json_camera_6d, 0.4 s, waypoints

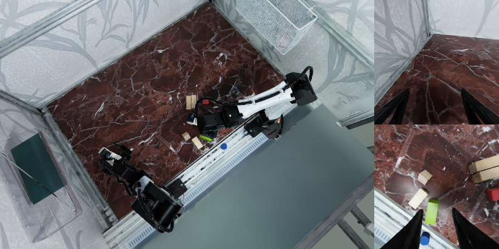R 76 20 1013, -37 20 91, 25 -92 31, 51. L -357 135 994, -74 -42 53, 59 -78 21, 92. Camera 1064, 0 -26 -96
{"right": {"position": [0.076, 0.020, 1.013], "rotation": [-0.893, -0.343, -0.292, 0.252, -0.918, 0.306], "gripper": 0.051}, "left": {"position": [-0.357, 0.135, 0.994], "rotation": [-0.318, -0.470, -0.824, 0.592, -0.777, 0.214], "gripper": 0.092}}

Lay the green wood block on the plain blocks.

{"right": {"position": [0.092, 0.036, 1.022], "rotation": [-0.870, -0.440, -0.224, 0.370, -0.882, 0.292], "gripper": 0.050}, "left": {"position": [-0.357, 0.135, 0.994], "rotation": [-0.316, -0.469, -0.825, 0.593, -0.777, 0.214], "gripper": 0.092}}
